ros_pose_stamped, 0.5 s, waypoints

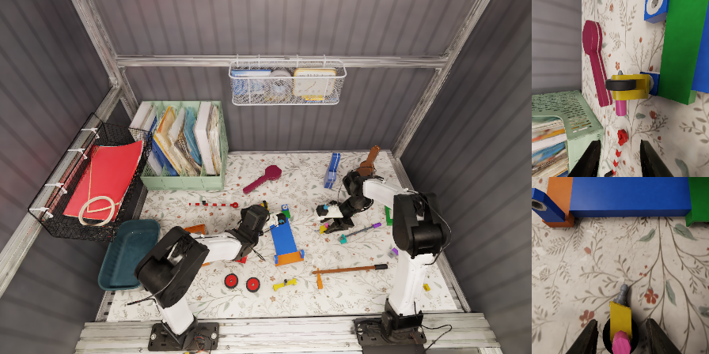R 341 -170 36, -15 57 -81, 98 20 -4, 41. L 383 99 74, 84 -6 -54, -54 -12 -83, 33. Camera -107 67 894, 63 -1 -78, -2 -100 0
right_pose: {position: {x: 0.3408, y: -0.1702, z: 0.0357}, orientation: {x: -0.605, y: -0.733, z: -0.181, w: 0.253}}
right_gripper: {position: 0.0410}
left_pose: {position: {x: 0.3828, y: 0.0994, z: 0.0743}, orientation: {x: -0.647, y: 0.593, z: -0.374, w: 0.299}}
left_gripper: {position: 0.0335}

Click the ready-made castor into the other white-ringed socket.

right_pose: {position: {x: 0.3396, y: -0.1690, z: 0.0360}, orientation: {x: -0.605, y: -0.732, z: -0.183, w: 0.254}}
right_gripper: {position: 0.0401}
left_gripper: {position: 0.0330}
